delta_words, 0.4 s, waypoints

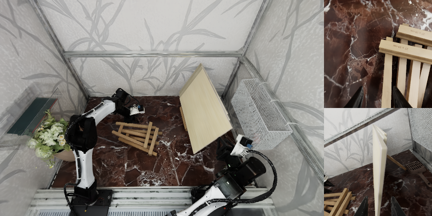R 281 613 313, -7 15 99, 92 40 1, 32. L -168 778 557, 56 82 12, 10 7 -99, 44. Camera 880, 0 77 64, 100 0 0

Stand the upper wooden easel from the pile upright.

R right 0 tipaway 0 open 1 L right 12 down 11 near 11 tipnear 1 cw 6 tipright 2 open 1
